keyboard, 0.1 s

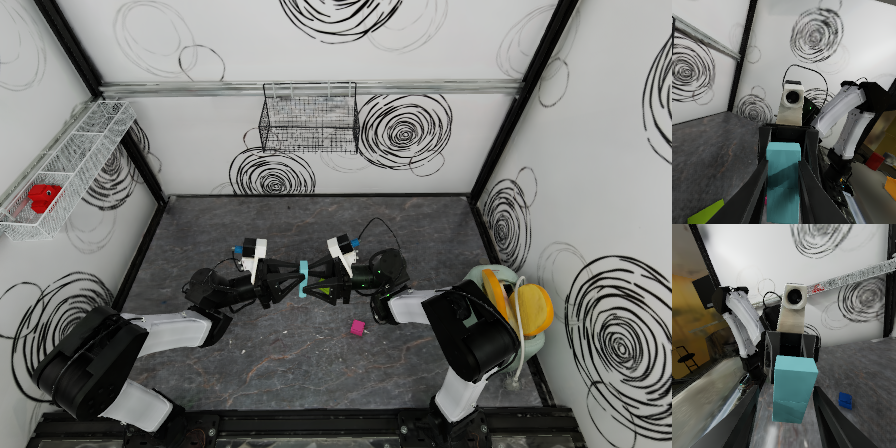R -59 640 375, -99 -10 -12, -14 26 95, 56. L -78 624 382, 96 -18 21, 14 -32 -93, 31. Camera 881, 0 77 64, 100 -1 0

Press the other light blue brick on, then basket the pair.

R> d11 f1 w6 e2 x1 L> a8 r3 w10 q2 x31
